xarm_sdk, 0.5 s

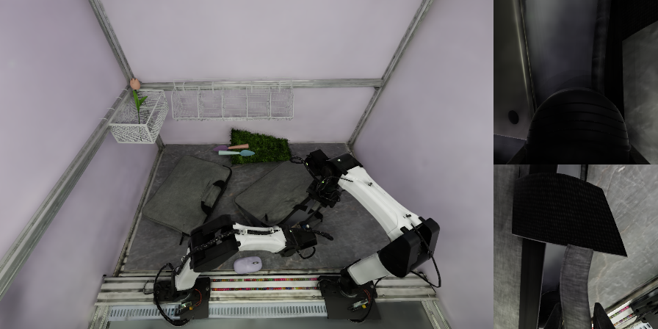R 255 -210 190, 9 -8 -99, -66 -75 0, 22. L 179 -68 35, 49 -3 -87, -75 -52 -40, 62. Camera -119 72 875, 64 -1 -77, -2 -100 0
right.set_servo_cartesian([254.7, -209.7, 189.9, -179.9, -7.1, -41.2])
right.set_gripper_position(205)
left.set_servo_cartesian([178.7, -68.3, 34.7, -155.1, -16.2, -62.8])
left.set_gripper_position(574)

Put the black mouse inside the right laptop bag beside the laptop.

right.set_servo_cartesian([252.8, -210.6, 188.9, -180.4, -7.0, -41.5])
right.set_gripper_position(147)
left.set_servo_cartesian([192.2, -72.0, 34.7, -156.1, -18.3, -62.8])
left.set_gripper_position(521)
